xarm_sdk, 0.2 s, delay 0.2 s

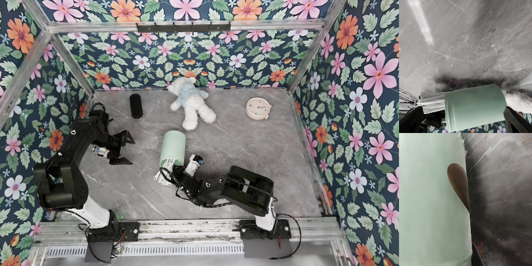R 258 63 33, 72 46 -52, -23 -54 -81, 11. L 302 251 114, 0 -49 -87, 100 0 -1, 96. Camera -82 -48 941, 50 0 -87, -2 -100 -1
right.set_servo_cartesian([258.3, 62.9, 33.5, -122.5, -16.6, -47.0])
right.set_gripper_position(94)
left.set_servo_cartesian([302.0, 251.3, 113.6, -179.7, 29.6, 90.3])
left.set_gripper_position(850)

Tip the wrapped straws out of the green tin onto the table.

right.set_servo_cartesian([276.3, 71.9, 46.8, -125.3, -36.5, -44.0])
right.set_gripper_position(0)
